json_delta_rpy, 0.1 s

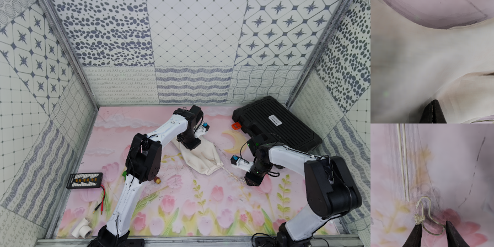R 258 -241 22, 0 5 -100, 81 -59 -3, 30. L 423 22 42, 7 -13 -99, -79 -61 2, 0. Camera -126 59 883, 64 -1 -77, -2 -100 0

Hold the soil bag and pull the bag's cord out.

{"right": {"position": {"x": -9.8, "y": -1.9, "z": 0.6}, "rotation": {"roll": -0.2, "pitch": -0.2, "yaw": -2.4}, "grip": 0.00}, "left": {"position": {"x": 0.6, "y": -0.3, "z": 0.7}, "rotation": {"roll": -0.1, "pitch": -0.1, "yaw": 0.0}}}
